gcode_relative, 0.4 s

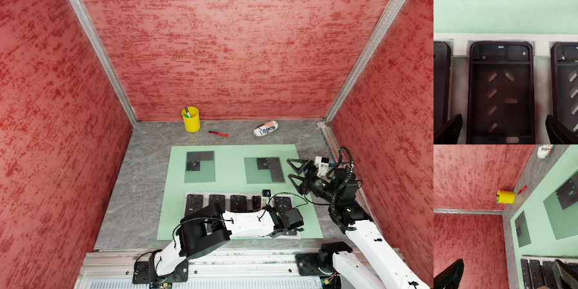R 290 -200 218, 78 57 -26, -12 -27 -95, 94. L 181 -105 30, 50 -6 -86, -8 -100 2, 91. Camera -86 87 883, 61 -1 -79, -4 -100 -2

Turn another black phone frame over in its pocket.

T1 G91 G1 X0.0 Y0.0 Z0.0 A0.0 B0.0 C0.0 S94.3
T2 G91 G1 X-0.3 Y0.1 Z-1.9 A0.4 B-0.2 C0.0 S85.6
